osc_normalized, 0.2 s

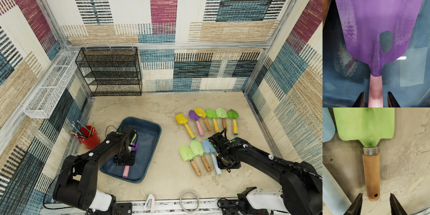R 186 -276 41, 10 -31 -95, -9 -95 30, 41. L 209 243 33, -4 2 -100, -7 -100 -1, 34. Camera -116 64 876, 64 -1 -77, -3 -100 -1

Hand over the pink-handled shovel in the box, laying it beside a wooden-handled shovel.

[-0.008, 0.019, 0.060, 0.000, 0.000, 0.000, 0.11, 0.002, 0.001, -0.026, 0.005, 0.000, 0.008, 0.29]
